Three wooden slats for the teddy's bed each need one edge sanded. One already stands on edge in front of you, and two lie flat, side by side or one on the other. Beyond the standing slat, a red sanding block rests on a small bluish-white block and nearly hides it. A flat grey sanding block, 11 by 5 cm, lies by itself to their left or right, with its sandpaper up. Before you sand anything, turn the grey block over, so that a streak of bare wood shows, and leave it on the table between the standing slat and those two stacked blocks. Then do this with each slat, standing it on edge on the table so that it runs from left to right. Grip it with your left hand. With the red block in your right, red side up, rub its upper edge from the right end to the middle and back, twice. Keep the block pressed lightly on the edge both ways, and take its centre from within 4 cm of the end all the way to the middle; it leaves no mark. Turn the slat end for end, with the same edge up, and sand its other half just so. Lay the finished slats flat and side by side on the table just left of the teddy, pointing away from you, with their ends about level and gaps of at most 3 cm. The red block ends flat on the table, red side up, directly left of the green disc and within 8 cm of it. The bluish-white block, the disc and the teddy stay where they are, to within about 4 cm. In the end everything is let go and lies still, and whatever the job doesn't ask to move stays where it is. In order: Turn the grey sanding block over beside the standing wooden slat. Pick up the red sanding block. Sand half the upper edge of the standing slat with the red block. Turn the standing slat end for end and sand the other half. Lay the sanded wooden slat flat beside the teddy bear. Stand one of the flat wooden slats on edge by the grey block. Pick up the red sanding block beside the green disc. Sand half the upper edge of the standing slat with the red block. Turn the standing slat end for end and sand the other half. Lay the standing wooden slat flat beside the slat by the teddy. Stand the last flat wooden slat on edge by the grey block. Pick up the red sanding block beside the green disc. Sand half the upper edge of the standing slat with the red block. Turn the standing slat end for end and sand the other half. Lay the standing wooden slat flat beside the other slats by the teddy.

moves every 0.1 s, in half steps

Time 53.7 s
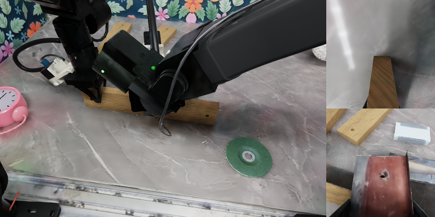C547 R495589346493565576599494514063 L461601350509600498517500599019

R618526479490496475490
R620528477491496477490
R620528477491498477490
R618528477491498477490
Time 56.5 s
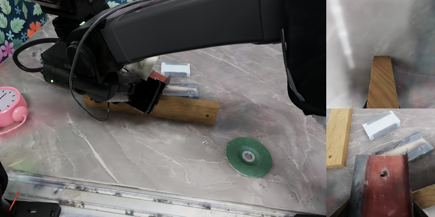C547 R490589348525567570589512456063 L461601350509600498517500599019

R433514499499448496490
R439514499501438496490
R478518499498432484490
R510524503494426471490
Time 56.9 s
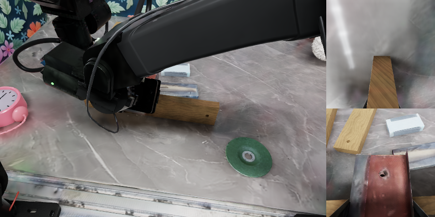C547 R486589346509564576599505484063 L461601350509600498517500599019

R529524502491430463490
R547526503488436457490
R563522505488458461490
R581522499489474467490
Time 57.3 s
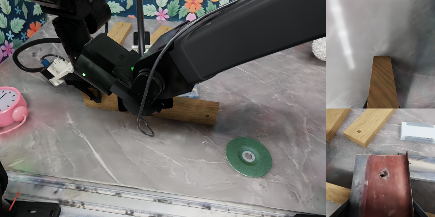C547 R491589346495565576599495511063 L461601350509600498517500599019

R596524490492486471490
R605524483492492473490
R611524482490494475490
R613524482491496477490
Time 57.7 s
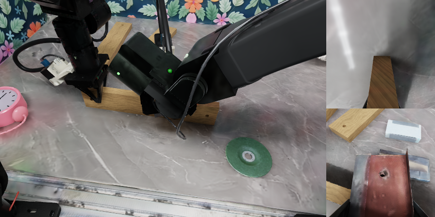C547 R501589345493565576599493515063 L461601350509600498517500599019

R614526480491498479490
R612526480491498479490
R608524479491498479490
R606526479491498479490
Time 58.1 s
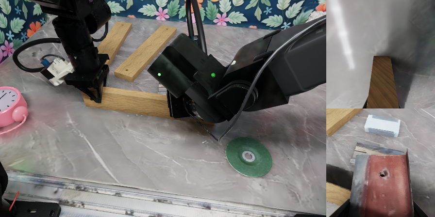C547 R516589343494565576599492515063 L461601350509600498517500599019

R600526478491498479490
R596526478491498479490
R580526480491498479490
R568526482491498479490
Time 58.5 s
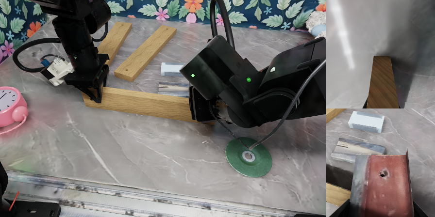C547 R526589341494565576599492515063 L461601350509600498517500599019

R550524485491498479490
R540524486491498479490
R536524487489500479490
R535526487489500479490
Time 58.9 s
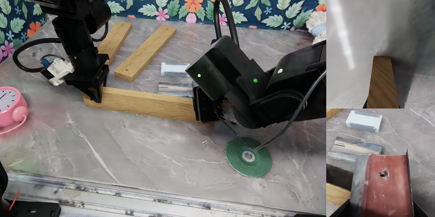C547 R527589341493565576598492515063 L461601350509600498517500599019

R535524487489500479490
R535524487489500481490
R535524487489500481490
R535524487491500481490
R535524487491500481490
R533524487491500481490
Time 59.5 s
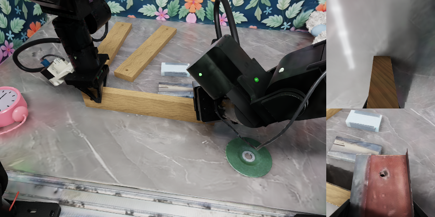C547 R528589341493565576598492516063 L461601350509600498517500599019

R533524487491500481490
R530524486491500481490
R530524486492500483490
R530524486492502483490
R520524485488498490490
R512522482485496496490
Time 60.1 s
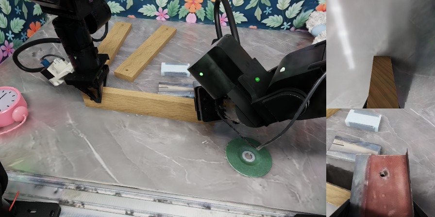C547 R528589341493565575598491516063 L461601350509600498517500599019

R520508483486498498490
R528492484488502500490
R538474484495508493490 L500500502500502502538
R540454486503514490490 L502502502500502502538
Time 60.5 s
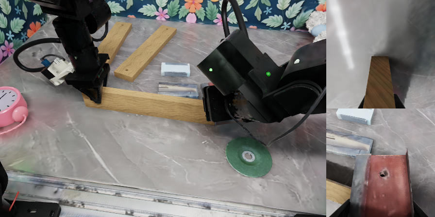C547 R534589339497570571598489515063 L461601351510600500517498599040

R507458463509516491490 L502500500500502502529
R475464441514520496490 L498494488
R421484410512524516490 L497490482494502503500
R388502395511532537490 L499490476492502503500
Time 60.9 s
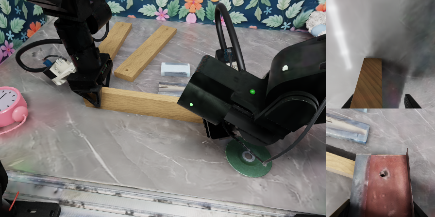C547 R533588330507569572597478512063 L461602352510599501516497599055

R382522410510536553490 L507484481494502503500
R389534427507538564490 L516478486
R432536465507534551490 L533474489500502502500
R458528492508526539490 L549472493
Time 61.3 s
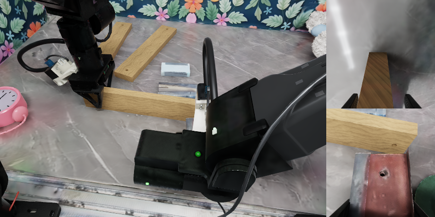C547 R521597316509569572599490498063 L464601351510600499518499598055

R470516502508516529490 L557478490
R472510504507508523490 L559484486
R470502504507504521490 L544492484498494500500
R464494505507504521490 L533496487496494503500
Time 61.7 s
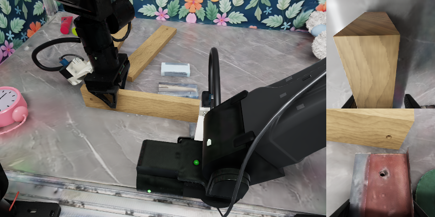C547 R522601316510569572599491494063 L472599349510599500520498598055

R460488504507502521490 L515496494496494503500
R460488504507502521490 L510494497
R460486504507502521490 L506492497
R460486504507502521490 L504492497
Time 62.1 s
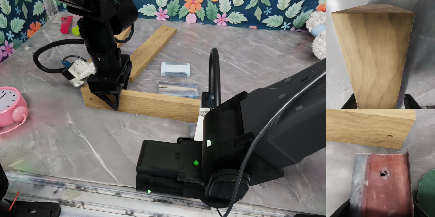C547 R522601316510569572600493494063 L473600349510599500518498598055

R464486505507502519490 L504492497
R470486504506502515490 L504492497
R480488503505500509490 L503494495
R490494501 L501498494
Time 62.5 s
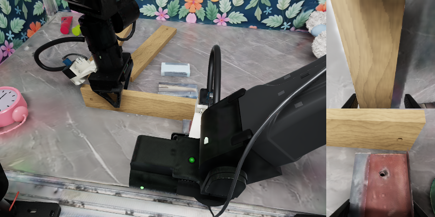C547 R518600317505568573600500492063 L474599349510600500518498598055

R496498501 L499500494
hold
hold
hold
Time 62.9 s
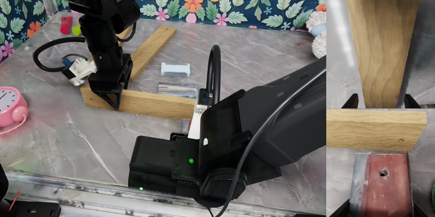C547 R517600317505567574600501493063 L474599348509600499517500598055

hold
R498510498
R496518499500500502490
R498524498
R500526500
R506524499500500500490
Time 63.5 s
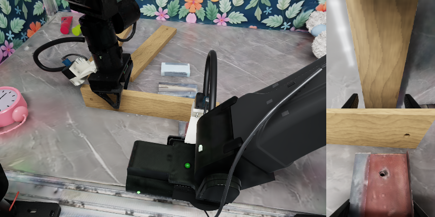C547 R516602317504567574600502493063 L474599348509600499517500598055

R512526498
R512518498499500496515 L500500502500500500460
R512512498499500496515 L500500502500500500460
R510508499500500498514 L500500502500500500463
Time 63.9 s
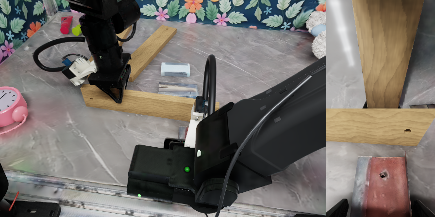C547 R516604317504567574600501493076 L474599348509600499517500598019

R510508499 L500500502502500500482
R510510499 L500500502502500500482
R512510498 L500502502502500500482
R520498495497500490500 L497494494498500500490
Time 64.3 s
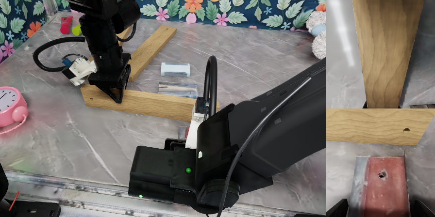C547 R517604317504567574600501493076 L474599348509600499517500598019

R527488494496500484500 L492488489494500503490
R523458491496500486500 L494470489
R512432488497500492500 L495452491496500501490
R492404487493500509500 L509434505503504493490
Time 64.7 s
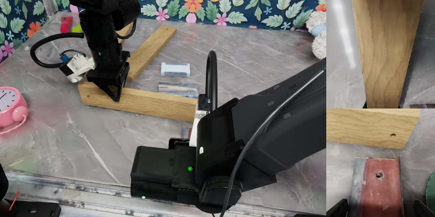C547 R519600316508567574600495494076 L473596348506600497517502599019

R482392486491500520500 L523422519510508486490
R498390498480492527518 L544420540521522475490
R515394506468484533518 L563424556527536466490
R539386533465474539510 L576438566532554457490
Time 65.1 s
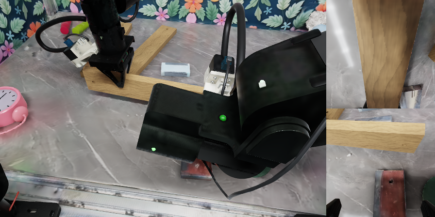C547 R518581318493571570599514495092 L477589354511599504527493596019

R552384551465464541500 L590450576538568452490
R541402561473456540500 L600458581541578448490
R515418561480450541500 L603464584543584447490
R483456553483448539500 L604454578545584445490
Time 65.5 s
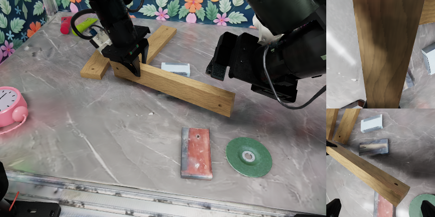C547 R531565331475576560594533497092 L487588363529595509555475580019

R462474548485448538500 L609442571548586443490
R448478546488450544500 L613430559550586440490
R447480550490452546500 L616424550550588440490
R449476554493456548500 L609426545547582445490
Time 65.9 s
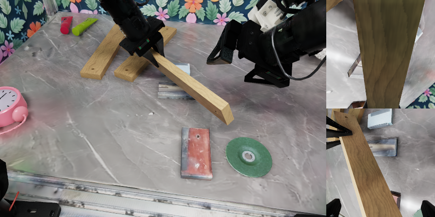C547 R532568339459578548589545503092 L499587371548587509572455553019

R450470558495460549500 L601426542545576449490
R450462564499462549500 L583432533538560456490
R456456573503466548500 L566436523531546461490
R456460571508472541500 L548442511522532469490
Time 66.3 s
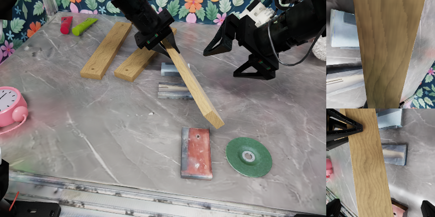C547 R531571351443573536580560505092 L509584377561579506576439522019

R454468563511476537500 L537446507514522472490
R443480538512480531500 L531448506510514474490
R434490521514482526500 L529450504508512475490
R434496505511486521500 L527450504507510477490
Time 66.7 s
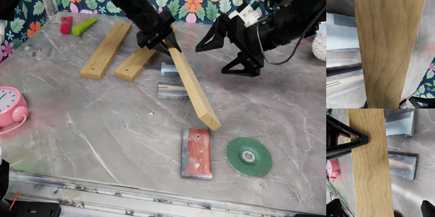C547 R526574357435569533575566509092 L510583377563578505576437517019

R432510492507488517500 L527450506507508477490
R446508490502490516500 L525454505507508479490
R461502495502494514500 L520462501505506481490
R474490504504496514500 L514472498502506488490
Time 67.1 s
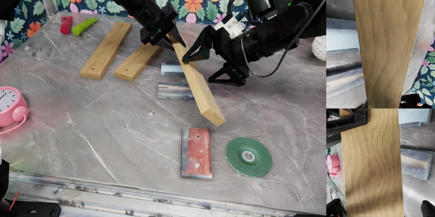C547 R519579354433568530573568510092 L513580378568573505572432513019

R480482505506496511500 L507480495501504492490
R482480505506494511500 L503484495
R484482504505494509500 L499490496
R484482502505494509500 L498492498
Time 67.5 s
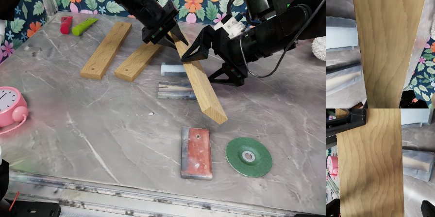C547 R519579355433567531573568510092 L514578378570571504570430512019

R484482504505494509500 L498492500
R486482502505494509500 L498494500
R488486500503494508500 L498494500
R492490499503496506500 L498494498
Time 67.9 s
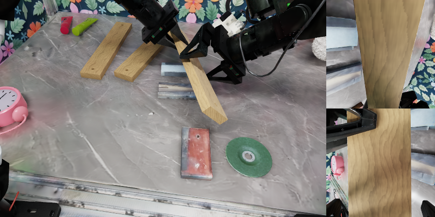C547 R518577355430565531570570513092 L514578378570571504570430512019

R496494499 L498494500
R498496498 L498494498
hold
hold
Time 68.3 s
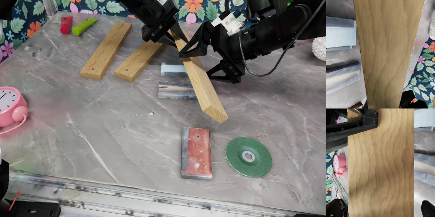C547 R517577355429563531569571514092 L514577378571571504570429511019

L498504500
L498504500
L498506500
L498504500
hold
L500504500
L500504502
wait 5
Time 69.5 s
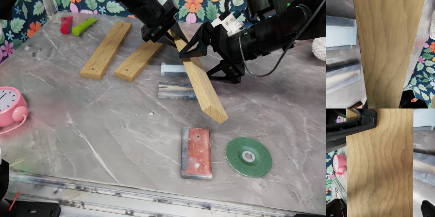C547 R517577355429564530569571514092 L514577378571571504570429512019

R502498500500500500460
R502498500500500500460
R502498500500500500460
R502498500500500500460 L498504500
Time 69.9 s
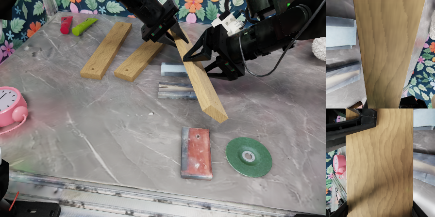C547 R517577355429564530569571514062 L514577378571571504570429512019

R502498500500500500460
R500498500500500500460 L498504500
R500500500 L500504500500498500526
R500498500 L500504500500498500526
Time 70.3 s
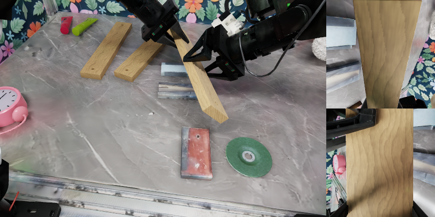C547 R517577355429564530569571514062 L514577378571571504570429512022

L498504500500500500522
R495486509507500503490 L496506499
R490478516509500507490 L498506498
R490478516509500507490 L498506498
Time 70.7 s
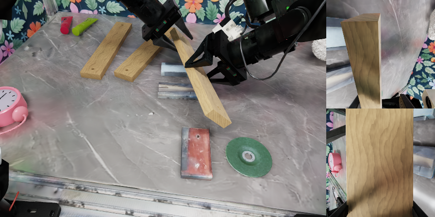C547 R518580353431567528571569511062 L514577378571570505569429512044

R490478516509500507490 L484502486495500505516
R492480513509500505490 L470496474491500507516
R499490508502500502490 L443482466494500513509
R506498501497502496490 L416470465497498519500
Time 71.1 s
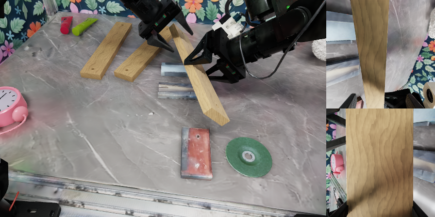C547 R518579354430565529570570512062 L511573376570571504570430512059

R534508509494504487490 L402482496510504529534
R561516520493506479490 L401502526520508542533
R603520542495510466490 L415534571532518556518
R634526560498514456490 L428558601542526567500
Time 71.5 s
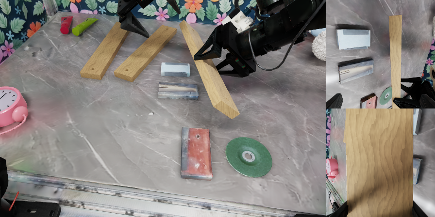C547 R527577360436570534576565510062 L500564383561578515579439498092

R651534565497512448490 L434590620545530574500
R656544563494510444490 L429610623542530579500
R658550556492508443490 L431606625543528577500
R659552554490508441490 L436592630547528572500
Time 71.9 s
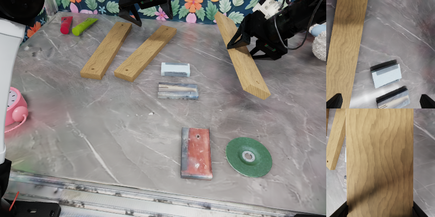C547 R550579375458580543589545504062 L494573403539587530591469473092

R659548554488508441490 L442592605539526563500
R662544556488510441490 L452598588530524554500
R660540556490510445490 L459596554516516542500
R656538557490510447490 L467592535508510531500
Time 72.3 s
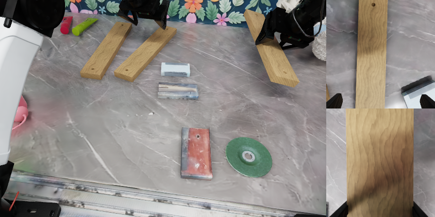C547 R574582388482587547598522497062 L490581413525588540591493459092

R634546550491508453490 L473570520503504522500
R614554546492506461490 L476560514498500516500
R578574521490504471490 L479548511498498512500
R550586509489500479490 L481546509497498510500
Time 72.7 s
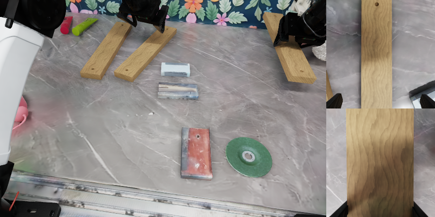C547 R590588397499588547600505493062 L489584415523588541590497456092

R526588496488500488490 L483548507495498511500
R516592486487500492490 L480548505495498509500
R513588478485502494490 L482548503493498509500
R513578476485502494490 L486540500493498507500
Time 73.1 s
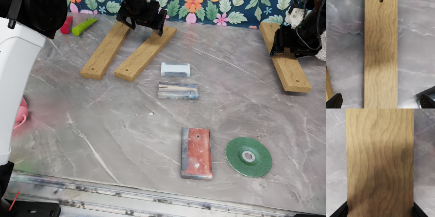C547 R591597397500589546600503494062 L488588416520589541590499457092

R513560478487502494490 L492522499497498505500
R513548480489504495490 L500504498
R513542480489504495490 L502492498
R511540478487504496490 L504490499
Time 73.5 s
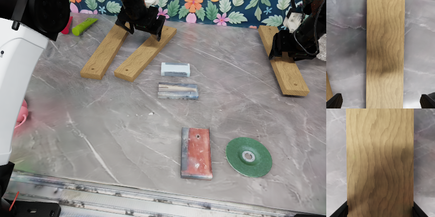C547 R591599397500588547600503495062 L487591416518590539591501458092

R511540476485504496490 L504490499
R512540474485504496490 L504490497
R512540474485504496490 L504490499
R512540474485504496490 L504490499
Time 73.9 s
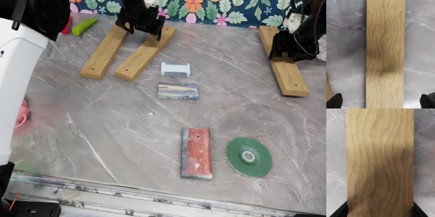C547 R592600397501589546600502494062 L486591415518590539591501458092

R509536477485502496490 L504488499
R505526481490502497490 L504488499
R504512485494500499490 L504490499
R503502490 L502490500
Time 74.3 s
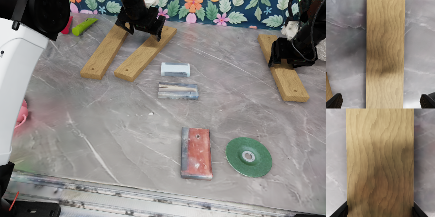C547 R592604395502591542600501493062 L486591415518590539591501458092

R501498496 L502490500
R500496498 L500490500
R500494500 L500490500
R498494500 L500490500
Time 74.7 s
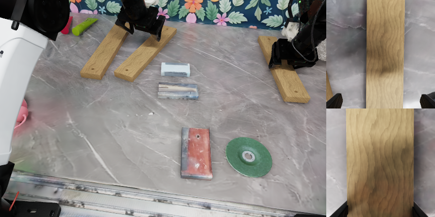C547 R592604394502591541600500494062 L486591415518590540591501458092

R498494502 L500492502
R498494502 L500496502
R498494502
R498494502
R498494502
R500494502
R500494502
R500494502
R498494502
R500494502
R500494502
R500500502
R500506502
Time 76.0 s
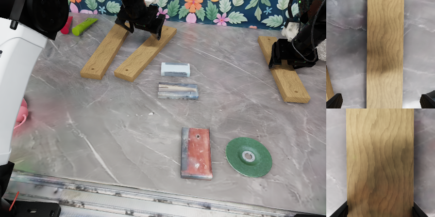C547 R592604394502591541600500494062 L486590415518590540591501458092

R500506502500502500514
R500506502500502500511
R500506502500500500510
R500508498
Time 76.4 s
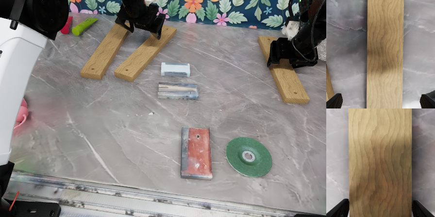C547 R593604395502590543600500494072 L487589416518590540591501458092

R499512494
R499512494
R499508480490500501500 L507506509504500497500
R497504466484500500500 L513510522511500494500
R497480462484500500500 L514534516510500497500
R499454464488500500500 L511564505504500497500
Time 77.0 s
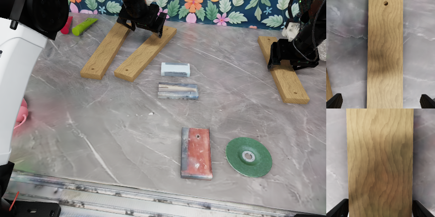C547 R592603392502592539600500494072 L488591418520588544591501458092

R499426468492502501500 L503582490496500501500
R499414468 L502580486494500501500
R498414456496500501500 L502562488494500501500
R498420444498500500500 L502554488494500503500
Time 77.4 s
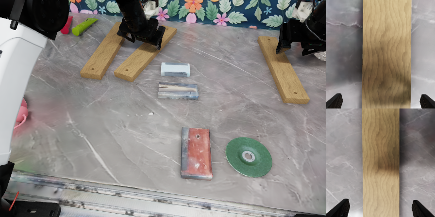C547 R592587390503591542600500493072 L487599417519589542591501458092

R498440444 L503544490
R499462450496500501500 L502542488494500503500
R498498460490500501500 L502542488492500501500
R499522468488500502500 L500540488492498503500
